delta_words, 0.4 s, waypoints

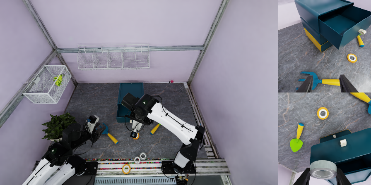R -4 646 333, -6 96 28, -94 -14 30, 45. L -237 691 305, 53 48 70, 80 -1 -60, 45. Camera 899, -1 77 64, 100 1 0

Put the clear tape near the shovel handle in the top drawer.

R left 26 up 10 away 63 tipnear 1 ccw 1 tipleft 1 close 45 L right 0 open 1
